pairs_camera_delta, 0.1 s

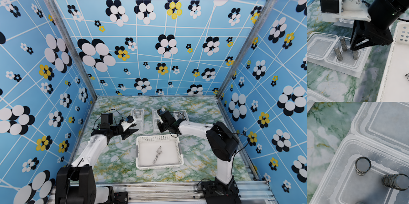R 57 167 936, -30 11 95, 88 -35 32, 15. L -109 157 778, 79 0 61, 41 74 -53, 35. Camera 878, 1 -66 -75

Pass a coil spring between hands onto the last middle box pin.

R: position x=+0 y=+2 z=+7 rotation rx=-0.4 ry=+0.7 rz=+0.7 grip=-15 | L: position x=+0 y=+0 z=+0 rotation rx=-0.1 ry=+0.0 rz=+0.0 grip=+1
